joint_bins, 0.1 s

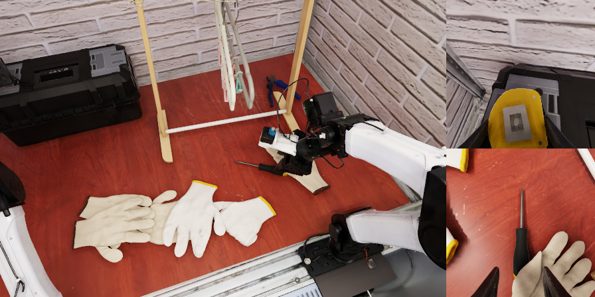R joints -1 64 35 -36 -22 -56, 246 -251 80, 39 36 -85, 82 -55 14, 46. L joints 10 145 149 -36 0 0, 674 423 214, 83 15 -54, 17 -98 0, 53. Camera -106 31 721, 56 -19 -81, -32 -95 0

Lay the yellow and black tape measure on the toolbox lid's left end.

128 128 128 128 128 128 127 128 128 129 127 128 128 34
